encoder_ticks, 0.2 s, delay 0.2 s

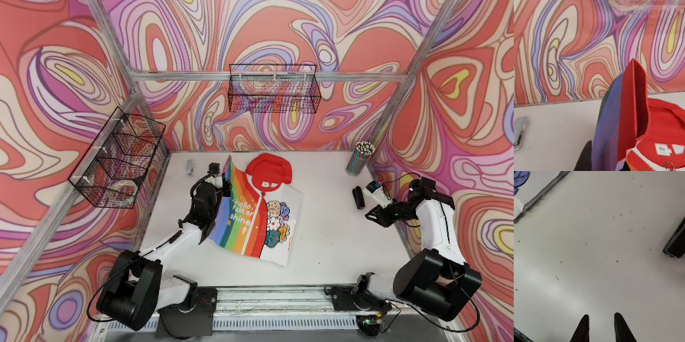R joints -30 75 64 -69 -27 -59, 245 -360 171, 35 33 -88, 52 -85 -11, 19. L joints -22 73 33 33 -14 0, 392 196 246, 99 -12 -10, -13 -99 -2, 12. Camera -126 66 878, 64 -1 -77, -1 -100 0
1708,2906,2774,1259,1738,1382,19,1796,2875,2427,2427,1890,2051,12

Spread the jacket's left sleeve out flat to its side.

1697,2886,2800,1283,1693,1344,20,1948,2921,2384,2414,2182,1896,6
